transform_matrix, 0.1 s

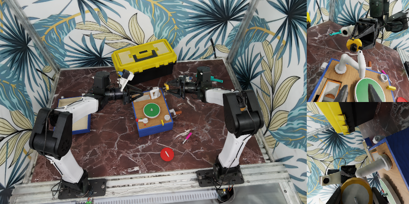R 414 -114 165, 29 93 -21, -40 -8 -91, 43. L 373 28 190, 16 -95 -25, -90 -25 35, 31. Camera -139 -7 882, 55 -3 -84, -8 -100 -1
right matrix: 0.869 -0.401 0.290 0.414 -0.347 -0.077 0.935 -0.114 -0.352 -0.913 -0.206 0.165; gripper: 0.043
left matrix: 0.400 -0.902 0.163 0.373 -0.172 -0.248 -0.953 0.028 0.900 0.353 -0.255 0.190; gripper: 0.031

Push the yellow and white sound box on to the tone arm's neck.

right matrix: 0.901 -0.342 0.267 0.409 -0.308 -0.073 0.948 -0.109 -0.305 -0.937 -0.171 0.186; gripper: 0.000
left matrix: 0.401 -0.902 0.162 0.373 -0.174 -0.248 -0.953 0.028 0.899 0.354 -0.256 0.190
